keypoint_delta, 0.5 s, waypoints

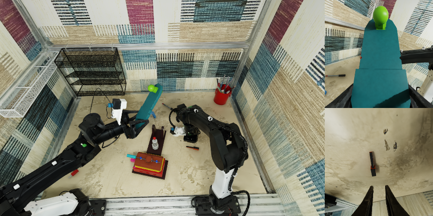R 158 801 428, 25 97 0, 29 -8 96, 21. L -91 531 386, 88 1 48, 45 -35 -82, 78. Camera 881, -1 77 63, 100 2 0

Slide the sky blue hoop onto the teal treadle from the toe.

R495440519407525507493475617 L499497501481518538517489469
